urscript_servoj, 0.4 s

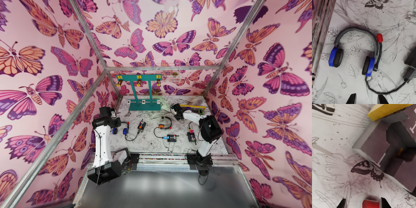R joints 25 106 68 -30 22 -16, 394 -187 51, 47 -18 -87, 49 -76 42, 35. L joints 20 61 68 -73 1 4, 217 378 216, 41 11 -91, 27 -96 0, 23. Camera -107 35 872, 63 3 -78, 2 -100 -2
servoj([0.4373, 1.8493, 1.1790, -0.5234, 0.3785, -0.2841]) # right
rq_move(156) # right
servoj([0.3443, 1.0682, 1.1884, -1.2670, 0.0245, 0.0754]) # left
rq_move(190) # left

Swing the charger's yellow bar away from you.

servoj([0.4663, 1.7832, 1.0836, -0.2250, 0.4454, -0.0017]) # right
rq_move(153) # right
rq_move(188) # left
